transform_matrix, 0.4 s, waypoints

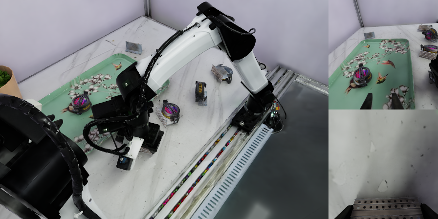R 184 63 24, 1 -3 -100, 92 39 0, 75. L 338 208 157, 23 -96 -16, -97 -21 -14, 18. Camera -127 331 648, 43 -51 -75, -76 -65 1
right matrix: -0.390 0.921 0.015 0.184 0.920 0.391 -0.027 0.063 -0.031 0.003 -1.000 0.024; gripper: 0.075
left matrix: -0.104 -0.967 0.233 0.338 -0.192 -0.211 -0.959 0.208 0.976 -0.144 -0.164 0.157; gripper: 0.018

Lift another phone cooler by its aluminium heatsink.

right matrix: -0.353 0.936 0.002 0.188 0.935 0.353 -0.019 0.062 -0.019 -0.004 -1.000 0.069; gripper: 0.034
left matrix: -0.104 -0.967 0.233 0.338 -0.189 -0.211 -0.959 0.208 0.976 -0.143 -0.161 0.157
